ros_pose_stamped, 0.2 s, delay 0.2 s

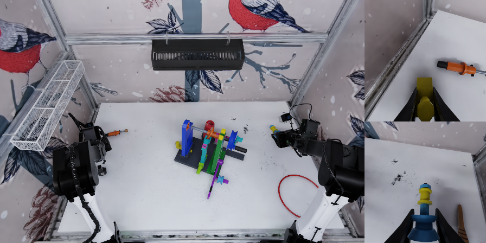R 474 -389 65, 74 18 -64, 23 -97 -1, 40. L 452 470 32, 65 30 -70, 43 -90 0, 26. Camera -126 71 876, 65 0 -76, -1 -100 0
right_pose: {position: {x: 0.4740, y: -0.3891, z: 0.0648}, orientation: {x: -0.901, y: -0.105, z: -0.418, w: 0.053}}
right_gripper: {position: 0.0395}
left_pose: {position: {x: 0.4518, y: 0.4703, z: 0.0324}, orientation: {x: -0.899, y: -0.203, z: -0.380, w: 0.084}}
left_gripper: {position: 0.0257}

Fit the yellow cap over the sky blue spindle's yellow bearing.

right_pose: {position: {x: 0.4739, y: -0.3891, z: 0.0647}, orientation: {x: -0.901, y: -0.104, z: -0.418, w: 0.053}}
right_gripper: {position: 0.0346}
left_pose: {position: {x: 0.4517, y: 0.4699, z: 0.0631}, orientation: {x: -0.896, y: -0.202, z: -0.386, w: 0.084}}
left_gripper: {position: 0.0207}
